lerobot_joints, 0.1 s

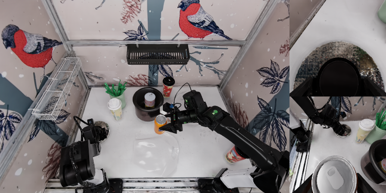R joints 37 80 78 -42 -38 -30, 232 1 301, 8 84 -54, 100 -10 -1, 63. L joints 20 85 16 30 2 1, 311 404 36, 74 23 -64, 30 -95 0, 81. Camera -105 87 908, 63 0 -77, 0 -100 0
{"right_j1.pos": 36.9, "right_j2.pos": 79.8, "right_j3.pos": 77.8, "right_j4.pos": -42.4, "right_j5.pos": -37.7, "right_j6.pos": -30.4, "right_grip.pos": 69, "left_j1.pos": 19.6, "left_j2.pos": 84.9, "left_j3.pos": 15.8, "left_j4.pos": 29.7, "left_j5.pos": 1.6, "left_j6.pos": 0.6, "left_grip.pos": 89}

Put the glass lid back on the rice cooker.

{"right_j1.pos": 36.9, "right_j2.pos": 79.8, "right_j3.pos": 77.8, "right_j4.pos": -42.5, "right_j5.pos": -37.7, "right_j6.pos": -30.4, "right_grip.pos": 24, "left_j1.pos": 19.6, "left_j2.pos": 86.1, "left_j3.pos": 16.4, "left_j4.pos": 31.2, "left_j5.pos": 1.6, "left_j6.pos": 0.6, "left_grip.pos": 88}
